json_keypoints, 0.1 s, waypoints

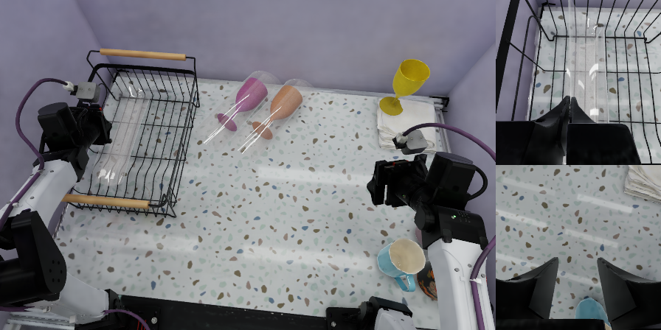R 299 -323 183, 74 14 -66, 18 -98 -1, 56. L 483 378 141, 88 -4 -48, -5 -100 -2, 1. Camera 5 -14 867, 44 1 -90, 1 -100 0
{"right": {"points": [210.6, -340.3, 261.4, 292.4, -285.6, 183.0, 306.3, -360.5, 182.1]}, "left": {"points": [377.6, 382.7, 198.0, 482.5, 367.5, 140.8, 483.6, 388.7, 141.2]}}

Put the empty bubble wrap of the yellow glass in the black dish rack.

{"right": {"points": [210.6, -340.8, 261.3, 292.7, -286.4, 182.8, 306.2, -361.6, 182.0]}, "left": {"points": [374.6, 376.0, 180.2, 475.9, 358.8, 117.6, 477.4, 378.7, 117.6]}}
